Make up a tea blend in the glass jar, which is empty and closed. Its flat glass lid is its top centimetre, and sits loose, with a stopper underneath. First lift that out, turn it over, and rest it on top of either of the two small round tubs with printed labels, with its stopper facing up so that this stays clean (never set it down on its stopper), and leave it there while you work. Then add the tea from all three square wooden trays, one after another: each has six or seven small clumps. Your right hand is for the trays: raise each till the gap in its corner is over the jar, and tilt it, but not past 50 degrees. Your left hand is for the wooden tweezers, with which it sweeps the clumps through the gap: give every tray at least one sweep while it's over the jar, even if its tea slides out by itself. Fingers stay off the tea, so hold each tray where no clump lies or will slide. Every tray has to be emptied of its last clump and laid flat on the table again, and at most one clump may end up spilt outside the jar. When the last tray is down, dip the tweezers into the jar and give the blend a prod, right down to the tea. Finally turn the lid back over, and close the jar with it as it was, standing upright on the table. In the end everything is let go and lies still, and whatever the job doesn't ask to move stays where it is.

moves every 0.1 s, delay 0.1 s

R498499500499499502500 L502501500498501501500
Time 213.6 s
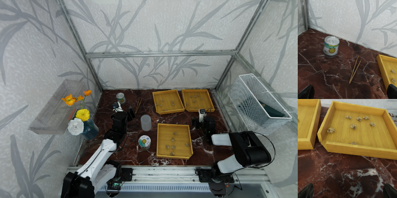C550 R591709379505545589599486501094 L453668372488530595594474520093

R495497499498499504500 L504501499496503502500
R490493498497497509500 L508502499493505503500
R486487499497496513500 L511501499490508504500
R481480501496494519500 L516498500487511506500
R475477502494493523500 L520498499484514508500
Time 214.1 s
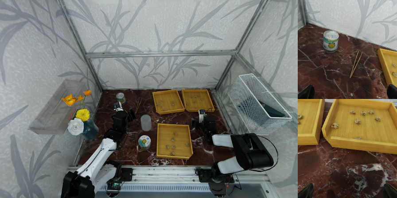C550 R589709377500550587600492504094 L454670371492538592596477518093

R472477500492492526500 L523502497481516510500
R470479497490491527500 L524507494479517511500
R469482494489491528500 L523510493477517511500
R468482494489490528500 L522510491477518511500
R467480493489490529500 L521509491477518511500
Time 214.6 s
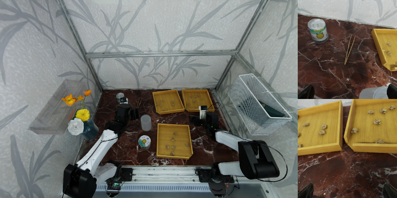C550 R580702377478554581597521512094 L463671372503557582599488504093

R468476494489490529500 L522509490477518511500
R468473494490490529500 L522509489477518511500
R467471495491490529500 L521509488477518511500
R467471494491490529500 L520509487477518511500
R467471494491490529500 L519508487477518511500
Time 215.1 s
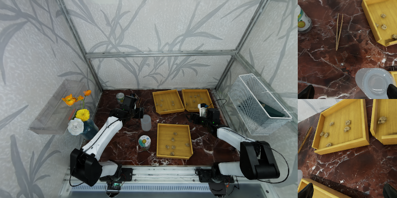C550 R570697374453553570583553516094 L472673371511577562599498486093

R468471495490490529500 L519508487476518511500
R469472495490490529500 L518509486476518511500
R469473496489490529500 L517509484476518511500
R469472496490489529500 L516509483476517511500
R469469498492489529500 L514508482478516511500
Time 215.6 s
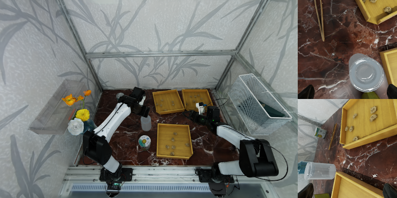C550 R560691372431544558560579512094 L481676371511592538594502466093

R469465499494489529500 L512508483479515510500
R468464498495489529500 L508508483481514509500
R468464497495489529500 L507507484482512508500
R469466496495490527500 L504507485484510507500
R472470494495490525500 L504507486486509506500
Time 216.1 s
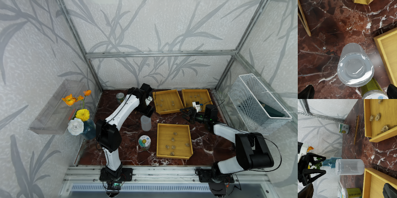C550 R550683371415524547530595505094 L487679369507598517587503451093

R474473493496491522500 L501509487489507505500
R476475493497492519500 L499511489492505504500
R482479494499494514500 L498508491494503503500
R485482494501495510500 L498506492495502502500
R487486495501496507500 L498506492495502502500
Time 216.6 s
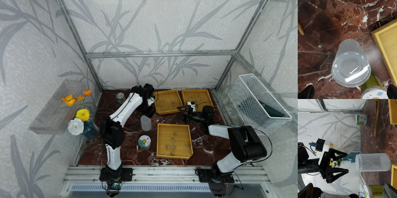C550 R542677370408507539507600499094 L489681368505599510584502446093

R486490495501497506500 L498506492495502502500
R486493495501497505500 L497506492496502502500
R490495497501498503500 L497506493496502502500
R492496498 L498505493496502502500
R491496498 L499502496497501501500
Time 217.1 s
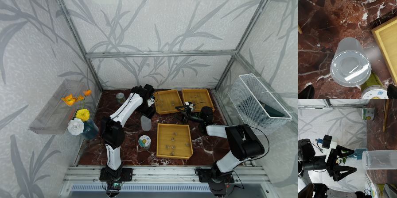C550 R538674368407502536502600498094 L488682367504600508584501445093

R489497498 L500501497
R491497499
R495497501
R498497502 L501498501
R498497502 L501498502
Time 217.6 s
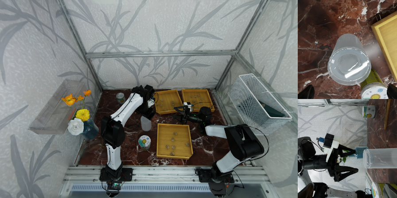C550 R535674367406502535501600498094 L488683366503600505583500445093

R498498501 L501498502
R498499500 L501497502
L500498502
hold
hold
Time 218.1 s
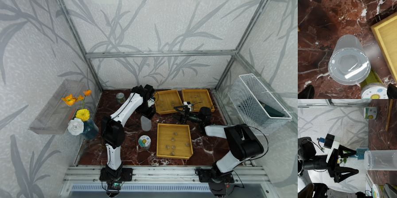C550 R535674368407501536501600500094 L488682366503600506583501445093

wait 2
L500505500499500501500
L500510500497501502500
L499516501496501503500
L499519500495501503500
L499518500496501503500
L499515499497500502500
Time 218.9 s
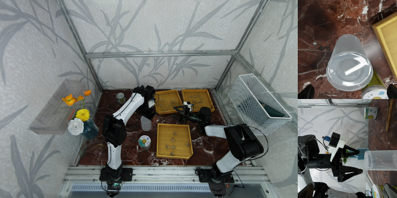C550 R535674368407501536501600500094 L488686366501600502583500444093

L498515499
L498516499
L499514499
L499513500
L499513501
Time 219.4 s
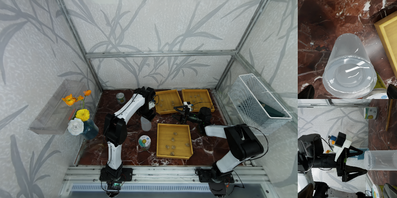C550 R535674368407501536501600500094 L488690366500600500583500444093

L499511500
L500508500
L500505500
L499505499
L499505499
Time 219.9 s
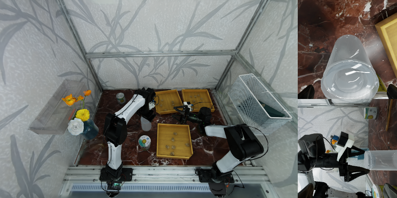C550 R535674368407501536501600500094 L488691366500600500583500444093

L498505499
L499504499
L499502500
hold
hold
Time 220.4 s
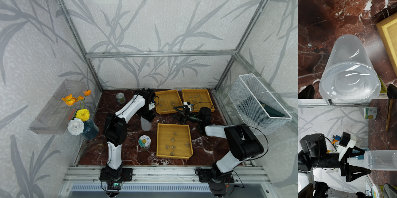C550 R535674368407501536501600500094 L488693366500600500583500444093

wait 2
L500500499500500500495
L500500499500500500495
L500499500500500500490
L500498500501500500490
L500498500501500500490
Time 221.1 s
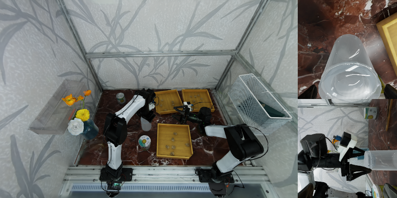C550 R535674368407501536501600500094 L488693366500600499583500444081

L500498500501500500490
L499498500500500500490
L499498500500500500490
L500498500500500500490
L500498500500500500495
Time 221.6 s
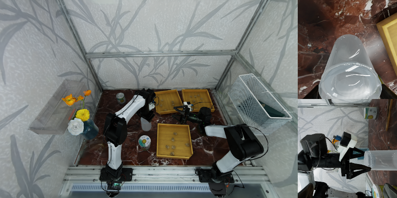C550 R535674368407501536501600500094 L488693366500600500583500444073

L500498500500500500495
L500493500502500499495
L500487500503500498505
L500477499506500496500
L499467499509500495500
L502460499513502491500
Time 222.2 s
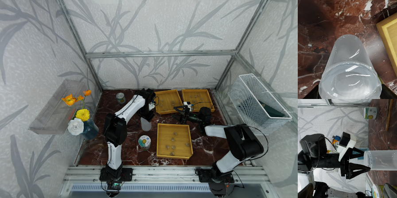C550 R535674368407501536501600500094 L488692366501600501583500444073

L505458498515503488500
L511469498516505485500
L518479499516508482500
L524488502516510479500
L528490506517511477500
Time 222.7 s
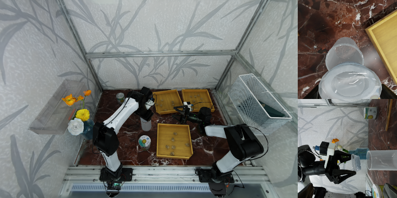C550 R535674368407501536501600500094 L489681362514598516581498441073

L532489509519512475500
L534486510521512474500
L536483511522513473500
L536480512522513472500
L536478513523513472500
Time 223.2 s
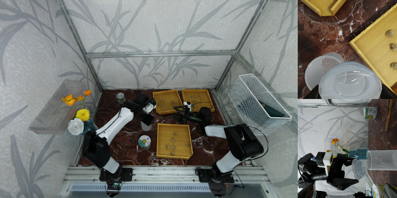C550 R535674368407501536501600499094 L496683360538589526571489431073

L536476513523513472500
L535474512524513471500
L534472512524513471500
L534470512525513471500
L534467511525513470500
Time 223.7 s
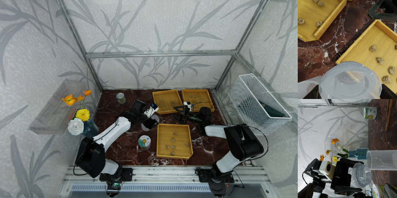C550 R535674368407501536501600499094 L505684359563571532559484421073

L533465510526513470500
L532462509526513469500
L531460508526513469500
L531459507526513469500
L524464507521510476500
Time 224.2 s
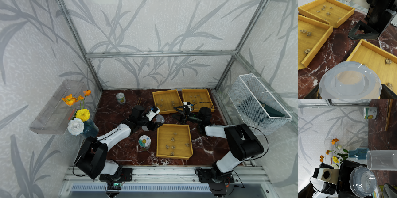C550 R535674368407501536501600499094 L514683359583544534544485411073

L521467504519509478500
L519467502518509479500
L516471500516508482500
L514475499515507484500
L513475498515507484500
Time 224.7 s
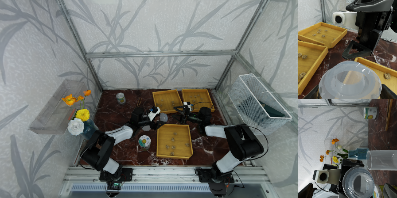C550 R535674368407501536501600499094 L519680361592524532535490407073

L512476498514507485500
L511479497513506486500
L510478496512506487500
L509478496512506488500
L508480496511505489500
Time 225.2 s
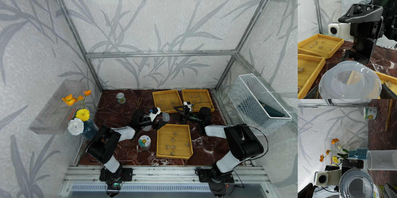C550 R535674368407501536501600499094 L522678361595511529530494405073

L505482497510504491500
L504483496508503492500
L502485496507503494500
L502487497506502495500
L502489497505502495500
